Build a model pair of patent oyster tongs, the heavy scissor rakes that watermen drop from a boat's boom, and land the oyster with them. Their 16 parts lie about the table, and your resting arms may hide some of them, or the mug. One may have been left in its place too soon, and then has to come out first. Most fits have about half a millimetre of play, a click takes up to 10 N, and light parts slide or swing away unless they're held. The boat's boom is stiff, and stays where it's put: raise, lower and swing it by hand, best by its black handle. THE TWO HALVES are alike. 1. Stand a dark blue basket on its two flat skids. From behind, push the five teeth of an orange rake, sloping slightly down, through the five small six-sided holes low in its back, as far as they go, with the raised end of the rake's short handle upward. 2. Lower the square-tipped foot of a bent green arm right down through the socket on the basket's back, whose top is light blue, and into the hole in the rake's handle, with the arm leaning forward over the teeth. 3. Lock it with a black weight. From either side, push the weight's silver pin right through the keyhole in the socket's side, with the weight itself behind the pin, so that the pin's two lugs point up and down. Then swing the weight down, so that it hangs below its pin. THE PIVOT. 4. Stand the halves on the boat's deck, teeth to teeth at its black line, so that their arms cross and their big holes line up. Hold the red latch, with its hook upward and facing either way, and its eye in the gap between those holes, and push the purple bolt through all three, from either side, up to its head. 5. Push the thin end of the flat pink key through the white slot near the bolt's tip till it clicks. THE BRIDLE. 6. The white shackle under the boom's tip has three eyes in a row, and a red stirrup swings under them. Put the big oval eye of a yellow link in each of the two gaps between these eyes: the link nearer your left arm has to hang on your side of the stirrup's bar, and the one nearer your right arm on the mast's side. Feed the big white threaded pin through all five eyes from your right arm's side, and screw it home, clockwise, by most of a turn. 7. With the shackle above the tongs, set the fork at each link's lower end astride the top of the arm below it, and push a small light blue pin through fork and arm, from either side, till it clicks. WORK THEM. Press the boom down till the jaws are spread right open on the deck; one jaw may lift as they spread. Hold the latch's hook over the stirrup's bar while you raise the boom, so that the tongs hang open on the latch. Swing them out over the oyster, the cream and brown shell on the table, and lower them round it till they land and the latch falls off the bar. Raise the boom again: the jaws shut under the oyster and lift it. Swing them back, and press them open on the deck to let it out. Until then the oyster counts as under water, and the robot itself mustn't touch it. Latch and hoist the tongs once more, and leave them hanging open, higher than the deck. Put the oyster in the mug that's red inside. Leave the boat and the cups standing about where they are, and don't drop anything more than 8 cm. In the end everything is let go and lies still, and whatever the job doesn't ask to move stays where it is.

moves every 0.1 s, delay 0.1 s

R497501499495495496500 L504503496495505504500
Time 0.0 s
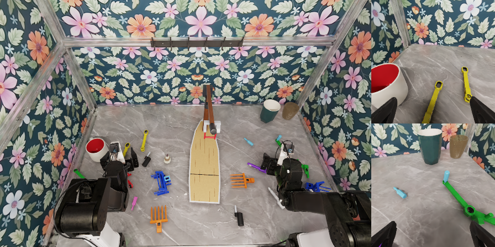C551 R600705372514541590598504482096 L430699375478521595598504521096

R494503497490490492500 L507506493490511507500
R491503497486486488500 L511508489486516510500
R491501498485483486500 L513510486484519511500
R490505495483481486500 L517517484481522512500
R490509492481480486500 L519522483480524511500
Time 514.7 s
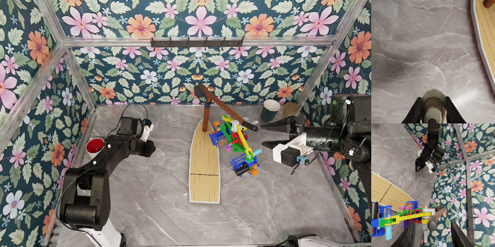C551 R552617336419544539480418553046 L463702380535582545591481464032

L466502500488483505490
L462500500488482505490
L459499498487480506490
L466500498489484505490
L461499498489482506490
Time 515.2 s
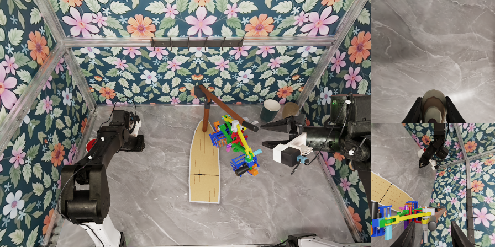C551 R552617336419544539480418553046 L451701382523589540597482485032

L459499495487480506490
L466500496489483506490
L461498494488481506490
L459497491486480507490
L465498493489483506490
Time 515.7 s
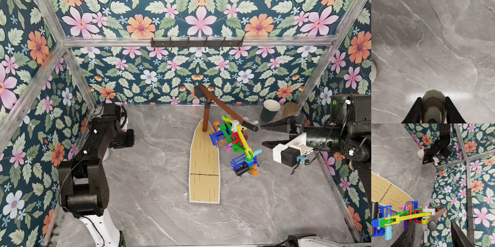C551 R552617336419544539480418553046 L438698383509594533599487508032

L461498491488482507490
L459498487486480507490
L465498490488484506490
L460499492490487505490
L458501491491490504490
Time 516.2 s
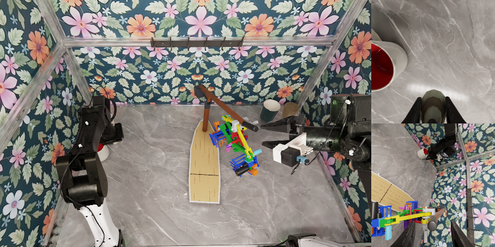C551 R552617336419544539480418553046 L424695383498597524596495529032

L464501494493492504490
L464502496494495504490
L469502496494498503490
L470502499495500502490
L471503498496500502490
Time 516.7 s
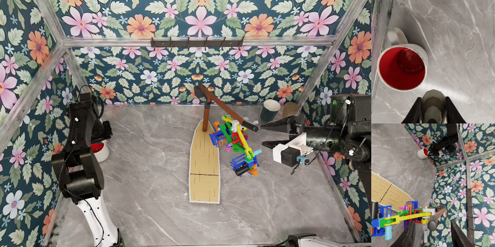C551 R552617336419544539480418553046 L412693384495598519593498537032

L476504496496501502490
L482503496496501502490
L485503497497501501490
L486503498497501501490
L486504497497501501490
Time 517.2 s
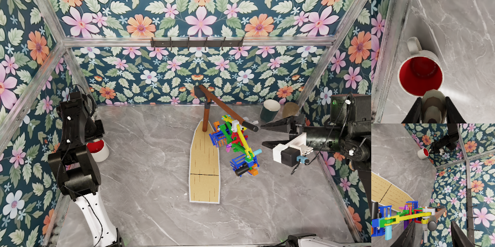C551 R552617336419544539480418553046 L404693385494598518593499537032

L487504498497501501490
L488504497
L490504497
L492504496
L494504496
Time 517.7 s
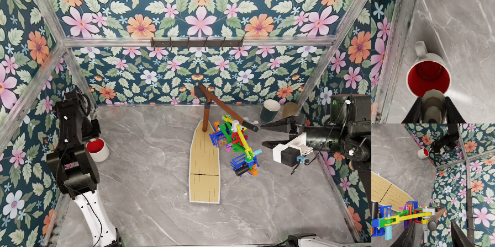C551 R552617336419544539480418553046 L400693385493598518593500536032

L496504497
L496504497
L496504497
L497502497
L498501498
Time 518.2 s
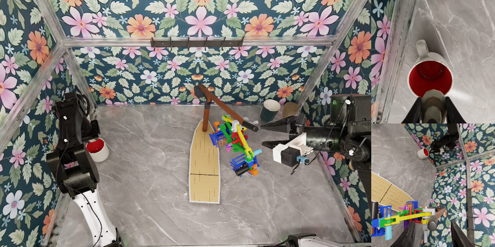C551 R552617336419544539480418553046 L400694385494598516593500536032

hold
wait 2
L498509501
L497517503
L496526504
L496532504
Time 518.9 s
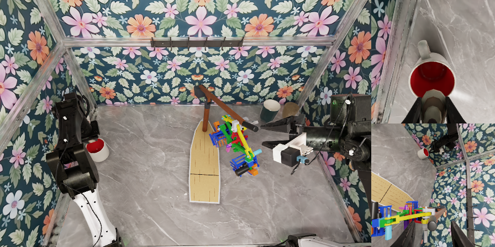C551 R552617336419544539480418553046 L399696385493598516593500536032

L496531504
L496527504
L497517504
L498514504
L498514503
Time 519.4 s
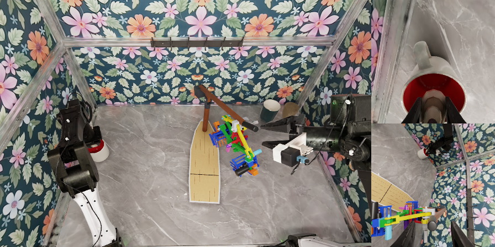C551 R552617336419544539480418553046 L398705385494599515593500536032

L499516501
L500514500
L500513500
L500513500
L500515500
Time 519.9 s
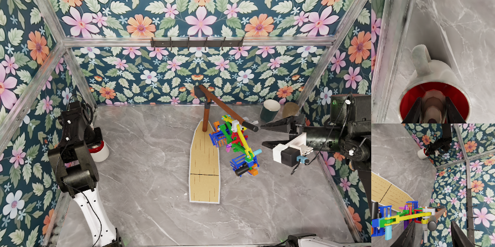C551 R552617336419544539480418553046 L398708386493598516593500536032

L500516500
L500513499
L500510499
L500507499
L500506499
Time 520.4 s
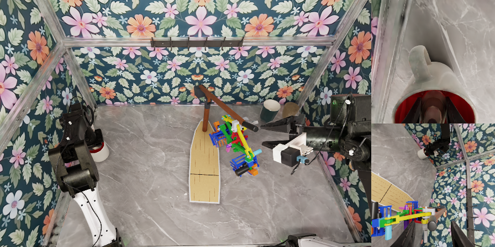C551 R552617336419544539480418553046 L398710386493598516593500536032

L500506499
L501507498
L501506498
L500504499
hold
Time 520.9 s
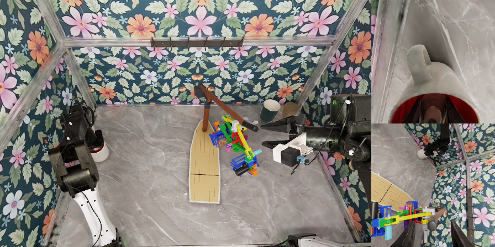C551 R552617336419544539480418553046 L398712386493599516593500536032

hold
hold
hold
L500499500500499500514
L500499500500499500507
L500499500500499500505
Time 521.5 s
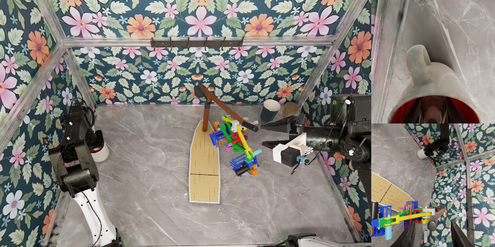C551 R552617336419544539480418553046 L398712386493598516593500536037

hold
hold
hold
hold
hold
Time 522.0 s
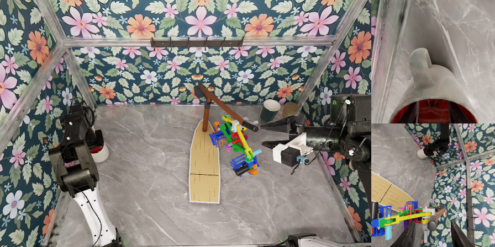C551 R552617336419544539480418553046 L398712386493598516593501536039

hold
hold
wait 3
L500499501501501500490
L500499501501501500490
L500499501500500500494
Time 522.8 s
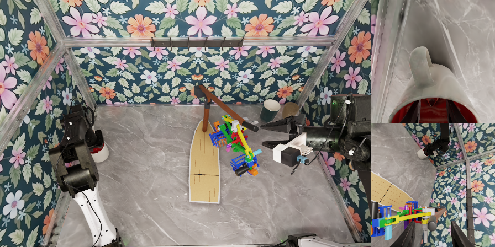C551 R552617336419544539480418553046 L398712386493598516593500537033

hold
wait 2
L500494500
L500489499
L501485498
L501482497
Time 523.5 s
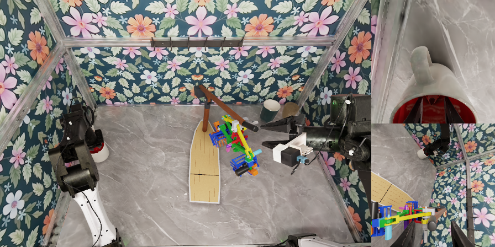C551 R552617336419544539480418553046 L398711386493599516593500537030

L501475496
L502467496
L502463496
L502462495
L503469493
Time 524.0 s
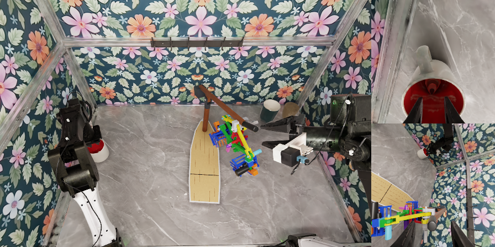C551 R552617336419544539480418553046 L398703386493599516593500537030

L503475492
L505479487
L506478484
L508473477503501501510
L510471473503501501510
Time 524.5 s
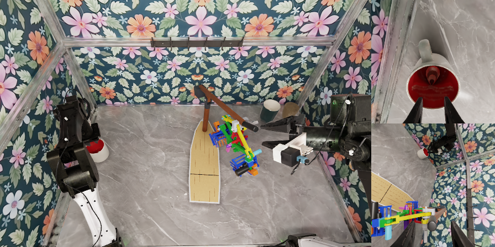C551 R552617336419544539480418553046 L399698384494599514593500537031

L509473475503501501506
L507477480503501501511
L507483482501501500511
L507487482501501500506
L506487484
